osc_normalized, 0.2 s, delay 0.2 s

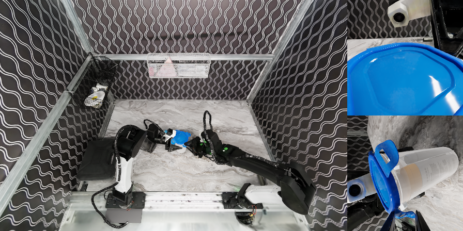R 252 -20 146, 43 68 -60, -35 -48 -80, 24. L 302 14 93, -10 -99 -8, -99 10 0, 76. Camera -126 58 886, 63 0 -78, 0 -100 0

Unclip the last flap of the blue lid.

[-0.052, -0.035, 0.018, -0.017, 0.009, -0.019, -0.25, 0.000, -0.001, -0.002, 0.000, 0.000, 0.000, 0.27]
